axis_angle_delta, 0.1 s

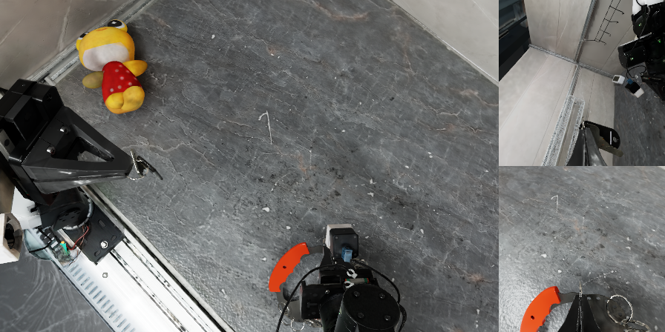R 250 -68 120, 52 54 -66, 73 -68 2, 1. L 128 148 407, 50 -86 4, -29 -21 -93, 2. Camera 145 -2 750, 19 18 -97, 70 -71 0

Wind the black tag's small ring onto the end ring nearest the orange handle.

right position: -2.6 3.6 2.9; rotation: 0.71 -0.46 0.53 11.1; gripper: 0.0
left position: 0.0 0.0 0.0; gripper: 0.0
